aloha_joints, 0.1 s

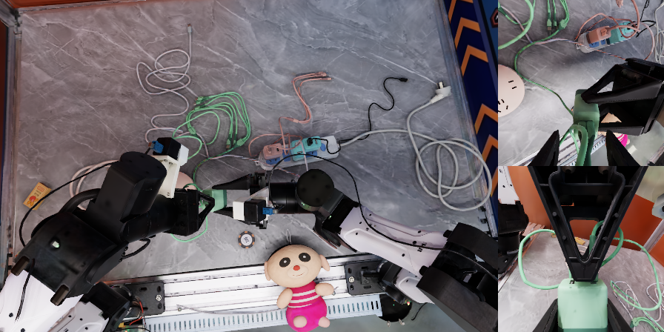R joints 46 94 27 59 -38 -20, 194 53 161, 9 99 -10, 96 -6 28, 40. L joints -38 67 60 -54 18 -35, 187 89 193, 18 -53 -83, -19 -85 50, 45. Camera 139 5 768, 18 -2 -98, -9 -100 0
[-0.672, 1.166, 1.052, -0.949, 0.309, -0.604, 0.47, 0.808, 1.639, 0.472, 1.030, -0.664, -0.352, 0.42]

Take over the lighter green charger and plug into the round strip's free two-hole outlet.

[-0.691, 1.183, 1.028, -0.889, 0.290, -0.623, 0.47, 0.808, 1.639, 0.472, 1.030, -0.664, -0.352, 0.00]
